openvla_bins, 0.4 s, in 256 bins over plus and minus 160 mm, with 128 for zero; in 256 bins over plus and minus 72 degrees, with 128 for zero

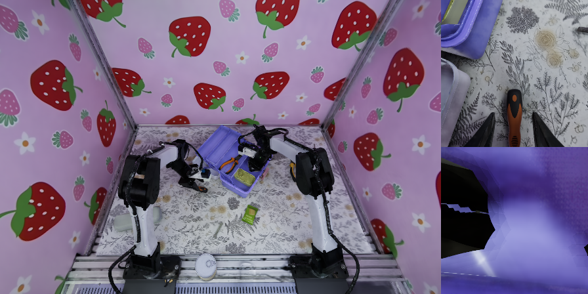R 161 104 1007, -26 58 77, 55 -56 62, 26. L -97 174 925, 53 66 53, -31 73 -60, 44. Camera 877, 0 -63 -78

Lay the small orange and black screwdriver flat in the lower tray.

128 128 128 128 128 128 74 132 143 139 127 128 127 123
